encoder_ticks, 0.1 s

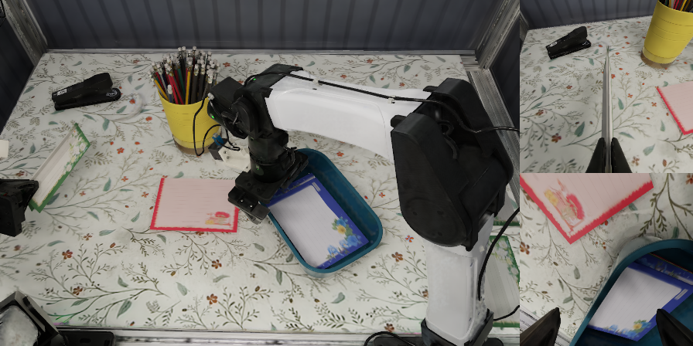R joints 46 112 89 -68 1 -9, 247 -41 90, -3 -3 -100, 83 -56 -1, 88. L joints 45 45 24 -28 48 41, 234 359 143, 83 -23 -50, -26 -97 1, 4. Camera -129 -41 704, 57 3 -82, 2 -100 -2
2574,3327,3061,1271,2054,1942,88,2558,2557,2319,1726,2598,2509,4

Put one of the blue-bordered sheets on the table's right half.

2524,3241,2958,1307,2057,2038,89,2558,2557,2319,1726,2598,2509,0
